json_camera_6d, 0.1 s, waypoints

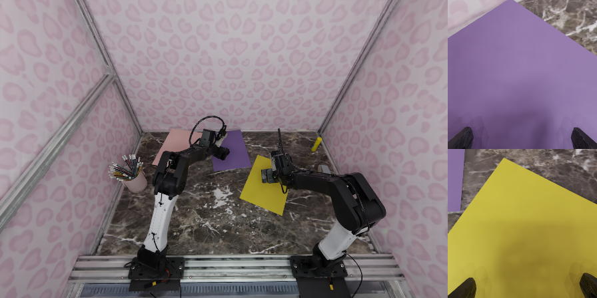R 245 128 953, -9 5 100, 99 -9 9, 88. L -12 0 1060, 46 -2 89, 79 46 -40, 87. Camera 847, 1 -65 -76
{"right": {"position": [0.245, 0.128, 0.953], "rotation": [-0.096, -0.995, 0.037, 0.992, -0.093, 0.091], "gripper": 0.088}, "left": {"position": [-0.012, 0.000, 1.060], "rotation": [0.396, -0.890, -0.224, 0.794, 0.455, -0.402], "gripper": 0.087}}

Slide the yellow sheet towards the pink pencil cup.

{"right": {"position": [0.246, 0.122, 0.943], "rotation": [-0.093, -0.996, -0.009, 0.992, -0.093, 0.089], "gripper": 0.088}, "left": {"position": [-0.016, -0.021, 1.046], "rotation": [0.387, -0.885, -0.260, 0.795, 0.463, -0.393], "gripper": 0.089}}
